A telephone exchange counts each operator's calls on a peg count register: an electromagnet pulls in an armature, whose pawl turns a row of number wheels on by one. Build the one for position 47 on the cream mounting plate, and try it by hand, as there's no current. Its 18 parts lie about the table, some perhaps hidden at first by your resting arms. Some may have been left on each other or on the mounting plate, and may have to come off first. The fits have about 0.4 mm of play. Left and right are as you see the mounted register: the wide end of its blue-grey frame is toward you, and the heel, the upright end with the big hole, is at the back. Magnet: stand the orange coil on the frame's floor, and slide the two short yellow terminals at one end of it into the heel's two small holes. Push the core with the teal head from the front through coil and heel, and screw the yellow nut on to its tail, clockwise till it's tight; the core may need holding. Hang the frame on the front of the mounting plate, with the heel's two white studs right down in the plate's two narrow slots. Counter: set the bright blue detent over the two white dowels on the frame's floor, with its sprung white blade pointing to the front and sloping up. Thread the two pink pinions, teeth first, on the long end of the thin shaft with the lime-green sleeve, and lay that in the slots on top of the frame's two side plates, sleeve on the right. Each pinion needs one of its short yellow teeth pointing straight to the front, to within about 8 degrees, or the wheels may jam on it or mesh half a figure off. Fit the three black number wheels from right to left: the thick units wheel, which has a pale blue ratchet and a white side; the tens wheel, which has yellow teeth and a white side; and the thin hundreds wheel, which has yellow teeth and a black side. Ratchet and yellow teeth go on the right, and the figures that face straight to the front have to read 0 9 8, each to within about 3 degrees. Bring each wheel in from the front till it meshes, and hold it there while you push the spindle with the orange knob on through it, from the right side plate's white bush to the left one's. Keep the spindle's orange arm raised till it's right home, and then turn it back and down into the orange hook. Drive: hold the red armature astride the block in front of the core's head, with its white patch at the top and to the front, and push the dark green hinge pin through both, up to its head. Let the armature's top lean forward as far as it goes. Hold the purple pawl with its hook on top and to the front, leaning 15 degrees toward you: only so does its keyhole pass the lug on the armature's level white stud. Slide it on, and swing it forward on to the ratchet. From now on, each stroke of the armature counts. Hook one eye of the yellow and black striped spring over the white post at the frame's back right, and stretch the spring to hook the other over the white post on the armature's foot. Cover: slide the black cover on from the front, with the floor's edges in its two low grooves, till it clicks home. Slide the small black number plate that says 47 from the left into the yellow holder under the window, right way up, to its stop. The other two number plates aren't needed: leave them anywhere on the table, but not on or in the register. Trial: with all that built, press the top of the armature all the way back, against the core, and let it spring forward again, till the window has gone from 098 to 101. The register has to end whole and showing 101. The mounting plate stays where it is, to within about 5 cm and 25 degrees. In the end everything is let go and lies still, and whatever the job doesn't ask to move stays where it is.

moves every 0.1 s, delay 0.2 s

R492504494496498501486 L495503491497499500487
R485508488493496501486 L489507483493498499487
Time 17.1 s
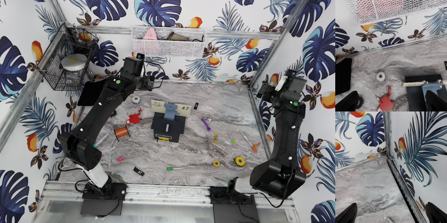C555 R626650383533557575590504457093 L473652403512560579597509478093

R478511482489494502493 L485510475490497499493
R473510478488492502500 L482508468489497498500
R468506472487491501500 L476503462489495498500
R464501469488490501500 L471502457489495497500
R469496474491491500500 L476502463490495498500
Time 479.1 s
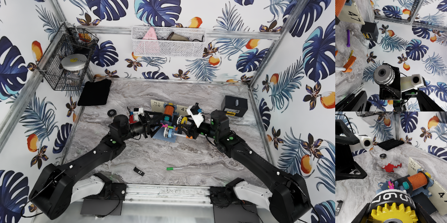C555 R518674358419529550555510583057 L499669356588507546499402518070

R477481509514496510490
R481483508512497509490
R484485507510498508490
R486487507508498507490
R487488506507499506490
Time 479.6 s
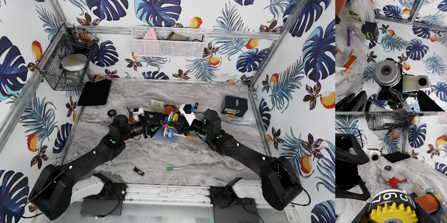C555 R509672361413517546548505588057 L499669356588507546499402518070

R488487506507499506490
R488486506507499506490
R491486506507499506490
R494486506505500505490
R496488505504501504490
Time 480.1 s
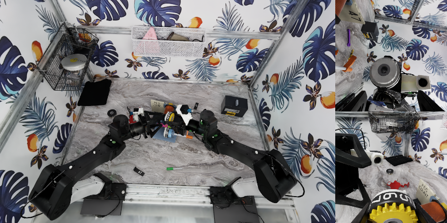C555 R505673362411514544545504589057 L499669356588507546499402518070

R497488505504501503490
R497489505504501503490
R497489505504501503490
R497489505504501503490
R497489505504501503490
R497489505504501503490
R497491504503501503490
R498494503502501502490
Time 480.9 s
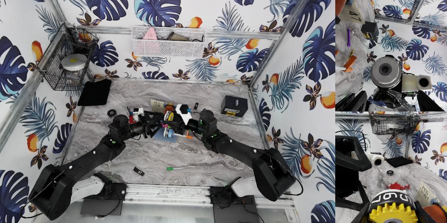C555 R505672362411512544544503590057 L499669356588507546499402518070

R499497502
R501499502
hold
hold
hold
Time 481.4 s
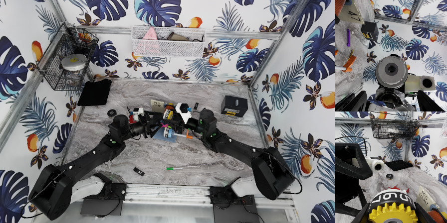C555 R504670363411509544544502590057 L499669356588507546499402518070

hold
L506501507499498500500
L511501513499497500500
L515502517499497500500
L512504513
L510504509
L510503506
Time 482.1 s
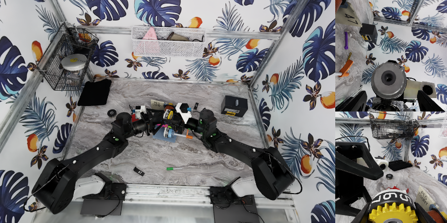C555 R504670363411509544545502589057 L502669360588507548499402518070

L511504505
L510504504
L509505504
L509504503
L510505504497500500500
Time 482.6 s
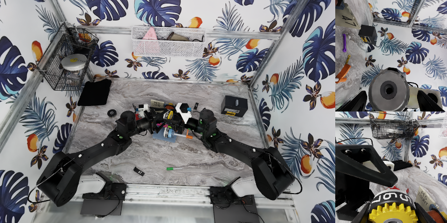C555 R504670363411509544545502589057 L505669362587507549498401517070

L508506503497500500500
L506505502497500500500
L504506500497500500500
L504505500
L503505499
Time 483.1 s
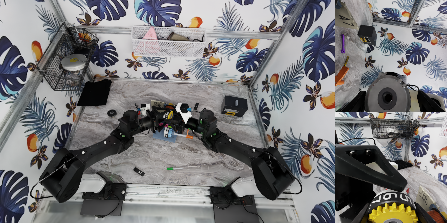C555 R504670363411509544545502589057 L507669363587507549498401517070

L503506499497501500500
L503505499
L502504500
L501502499
hold
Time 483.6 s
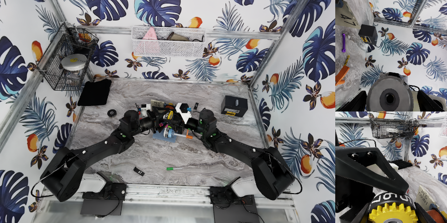C555 R504670363411509544545502589057 L508670363587508548498402519070

L500500500500500500472
L500500500500500500472
L500500500500500500485
L500499500500500500487
L500499500500500500487
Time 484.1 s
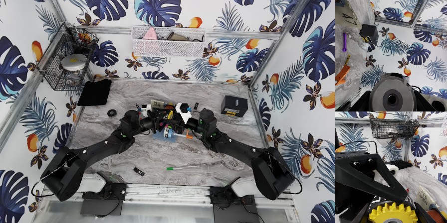C555 R504670363411509544545502589057 L508671363587508548498402520057

L500499500500500500487
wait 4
R499501499500500500514
R499501499500500500514
R506502495499499499511
R513503492
R525508485498498496500 L499503500499499501490
R533512480498497494500 L498507500498499502490
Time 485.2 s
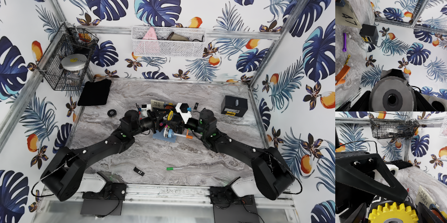C555 R505670362411509545545502589069 L508671363587509548499402520057

R533522479496494488460 L494510495493497504490
R529532480495492483460 L489512489489494507490
R524541482494491479480 L485509484487493507490
R523545483493490477500 L482506482488492507490
R523541483493490477500 L480518481487491507490
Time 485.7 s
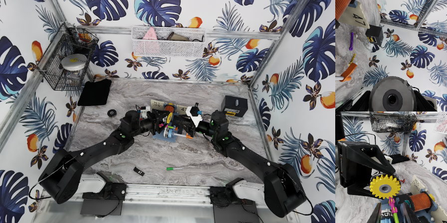C555 R518674358412520544544499590030 L506672360585516550502404527057

R523534484495490478500 L480530479485490508490
R522529484496490479500 L482545480486491507490
R522528484496490480500 L482558482486491507490
R516521485496491485500 L486551489489493506490
R515521487496492486500 L488546491492494504490
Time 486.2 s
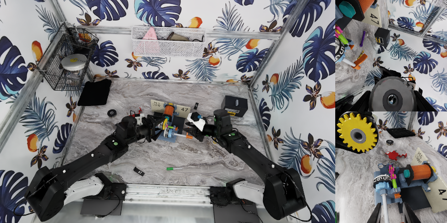C555 R528687355419546536538494592030 L501678352579527554505408539057

R515524488495492485500 L490540491495495502490
R515522491495493486500 L491538491496495501490
R516522493496494486500 L492538493496496502490
R516520493496495486500 L494534496496497502490
R515519494496496487500 L494534496496497502490
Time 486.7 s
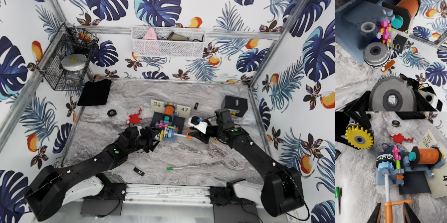C555 R533693353426560529530491595030 L497695348575538555509413548057

R511515495496496490500 L495527496497498501490
R512516495496496490500 L497520500
R513516496496496490500 L498514504500499500490
R513516496496497490500 L498513506
R511513496496497491500 L498511504500500501490
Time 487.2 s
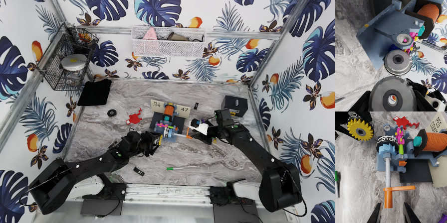C555 R538699352433570526526490596030 L497704348573542554510415552057

R507509495496497494500 L497510505
R504505496497498497500 L496509506
R502503497497499499500 L497509507500500501490
R500502497497499500500 L498508507
R500502497497499500500 L499505506
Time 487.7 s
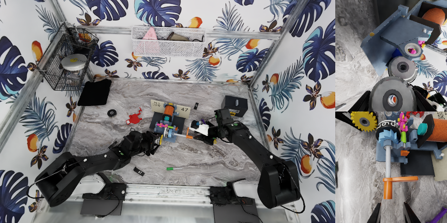C555 R540701352437574524524489596030 L497708350572544554511416554057

R500502497497499500500 L499501505
R500502497497499500500 L499499503
R500502497497499500500 L499498503
R500502498 L499499502
R500501498 L498500502
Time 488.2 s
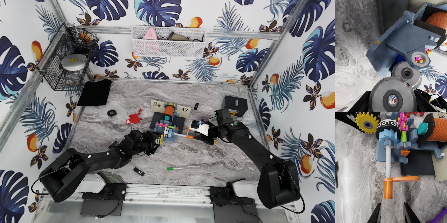C555 R540702352438575523524490597030 L497709351572545554511417554057

L498501502
R499499498 L499501501
R499499499
R498498500 L499501499
R498499500 L499502499
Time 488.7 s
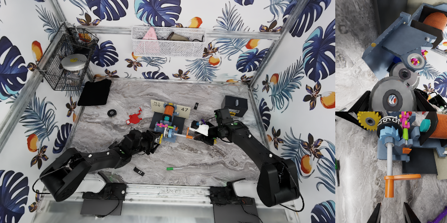C555 R541702351438575522524492597030 L497709352572543554511416553057

R499499500 L499502499
L499502499
L499503498
L499503498
L499503498
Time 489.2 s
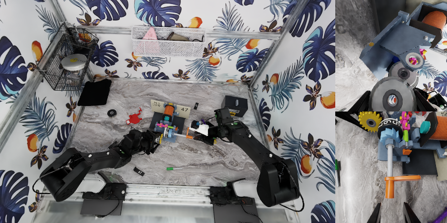C555 R540702351437575521523492597030 L497709352572543554511416553057

R495504501 L499503498
R490507502500502500500 L499502499
R488509504
R491509502
R495513501499503498500
R497515500499503497500
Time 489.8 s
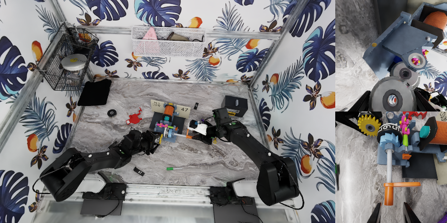C555 R537702352436573522523491597030 L497709351572544554511416553057

R496515499499502497500
R497516499498502497500
R497516499498502497500
R498516498498502497500
R499513497499502497500
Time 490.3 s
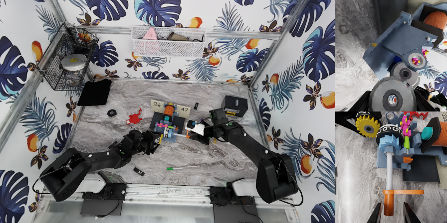C555 R535704353436574521523492597030 L497709351572544554511416553057

R501511498499502497500
R501509498499502497500
R502509498499502497500
R502509498499502497500
R502509498499502498500
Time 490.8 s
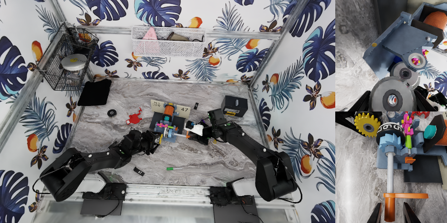C555 R534705353436574521523492597030 L497709351572544554511416553057

R502508498499502498500
R501505498
hold
hold
R500500500500500500470
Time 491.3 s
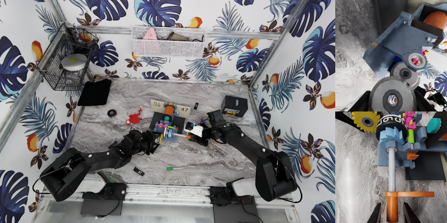C555 R535708352438575521524493597030 L497709351572544554511416553057

R500500500500500500470
R500500500500500500486
R500500500500500500486
R500500500500500500486
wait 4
R500500500502500500490 L501500504499499500490
R500500501503500500490 L502500507
R501500501504500500490 L504500511
R501499501505500499490 L505497515500499500490
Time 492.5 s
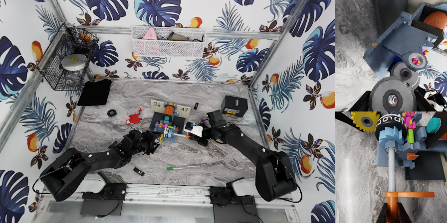C555 R534708352438575522524492597014 L497710351572544554511416554057

R501499501505500499490 L506491518
R502499501506500499490 L506489518
R502499501506500499490 L506491516
R502499501506500499490 L506493514
R502499501506500498490 L507492513
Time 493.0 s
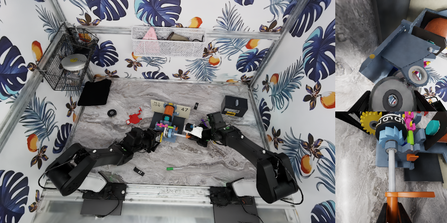C555 R534708352437574525524488596014 L497711356570546554511418555057

R502499501506500498490 L508491513
R502499502506500498490 L507491511503501499490
R502499502506500498490 L505491508503501499490
R502499502506500498490 L504491507503501499490
R502499502507500498490 L504491507503501499490
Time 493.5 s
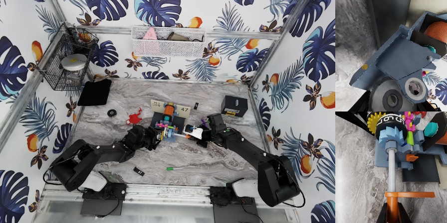C555 R534708352437573529524483596014 L498711358570547554511418556057

R502499502507500498490 L504491507503501499490
R502499502507500498490 L504491506503501499490
R502499502507499498490 L503493505
R502499502507499498490 L502497502
R502499502507499498490 L501498501
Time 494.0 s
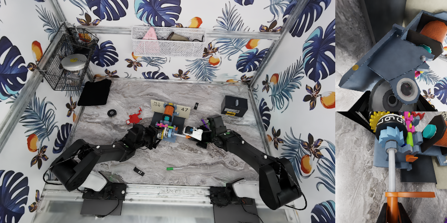C555 R534709352438571533524478594014 L499709359570545555511417555057

R503499502507500498490
R503499502507500498490
R502499502507500498490
R502499502506499498490
R503500501506499498490
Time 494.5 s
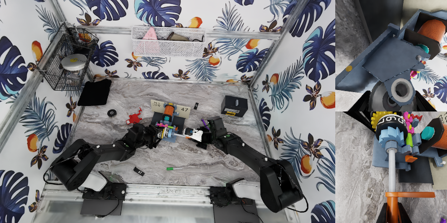C555 R534709352438569536524473593014 L499709360571545555511417554057

R502500501505499498490
R502499501504500498490
R502499501503500498490
R502499501503500498490
R503499501502500498490
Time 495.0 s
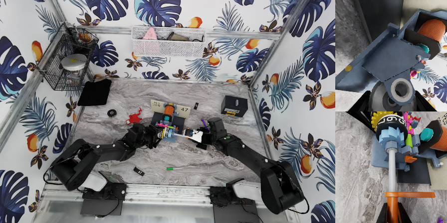C555 R534709352438568538523470592014 L499709360571545555511417554057

R502499501
R502500501
hold
hold
R502500500 L500500502
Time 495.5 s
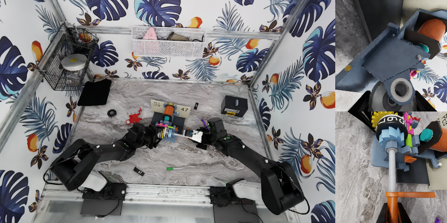C555 R534709353438568539522468592014 L500709359571545555511417554057

L500500503501499501490
L501500505
R502500500 L500501505
R502500499500501499490 L500503505
L500503505
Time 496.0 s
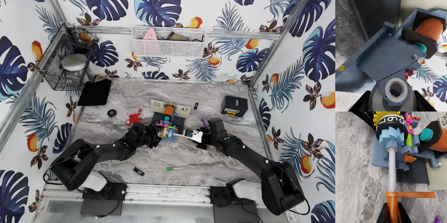C555 R535709353439569539522467592014 L500708360571544555511416553057

L500503505
L500503505
L500503503
L500502503
L500502503
